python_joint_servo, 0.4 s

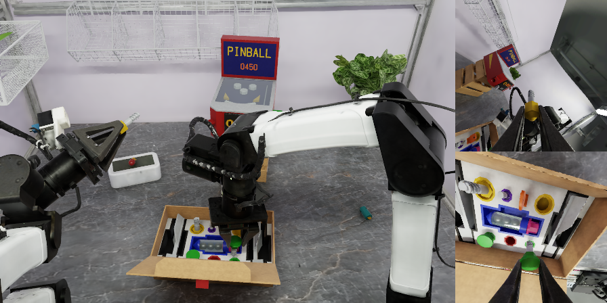R joints 62 102 78 -64 0 55, 160 -12 91, 1 4 -100, 10 -99 -4, 27. L joints 7 43 9 64 52 -90, 235 196 302, 63 -72 30, -49 -6 87, 19. Camera -357 22 678, 81 -3 -58, -4 -100 0
right.servo_j([1.074, 1.776, 1.365, -1.122, 0.000, 0.964])
right.gripper.move(0.027)
left.servo_j([0.119, 0.748, 0.164, 1.111, 0.903, -1.576])
left.gripper.move(0.019)

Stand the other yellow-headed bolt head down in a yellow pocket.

right.gripper.move(0.016)
left.servo_j([0.119, 0.748, 0.172, 1.124, 0.904, -1.567])
left.gripper.move(0.006)
